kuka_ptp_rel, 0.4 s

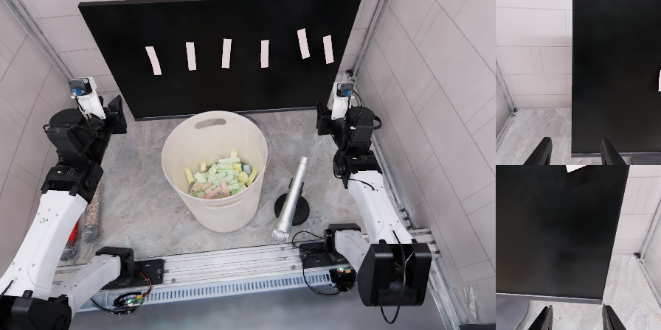R joints -5 53 37 6 -9 1, 353 -313 267, 98 6 -19, 5 -100 -3, 41. L joints -9 55 53 -5 -6 -2, 351 259 359, 99 -6 -11, -6 -100 1, 41. Camera -181 -44 881, 51 -3 -86, -10 -99 -2

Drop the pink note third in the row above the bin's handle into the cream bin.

R: PTP_REL {A1 -1.00, A2 -1.22, A3 4.34, A4 -3.93, A5 -1.75, A6 -0.15}
R: GRIP(40.4)
L: PTP_REL {A1 -12.75, A2 3.42, A3 2.95, A4 0.55, A5 -12.71, A6 -0.80}
L: GRIP(40.3)
